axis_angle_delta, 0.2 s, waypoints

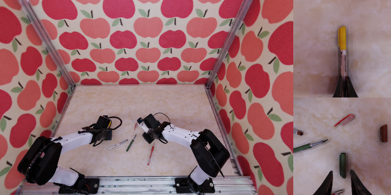R 266 -58 48, 30 31 -90, 72 -70 0, 33. L 291 205 16, 44 -2 -90, -3 -100 0, 9. Camera -117 -56 886, 64 0 -77, -1 -100 -1

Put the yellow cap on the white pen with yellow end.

right position: 0.1 0.0 -0.1; rotation: 0.58 0.81 0.02 0.2; gripper: 3.4
left position: 0.4 0.0 0.0; rotation: 0.19 -0.78 0.60 1.3; gripper: 0.0
